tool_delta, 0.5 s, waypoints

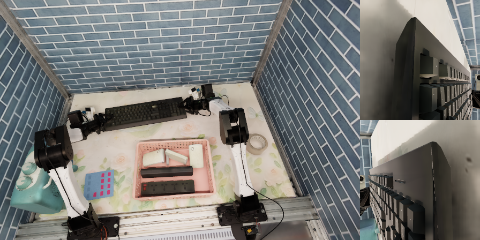R -5 876 688, -87 45 19, 46 89 5, 33. L -390 877 612, 60 41 69, 42 -89 16, 40. Camera 904, -1 82 57, 100 1 0

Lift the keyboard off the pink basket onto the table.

R502510508499501497485 L501487507501502506479
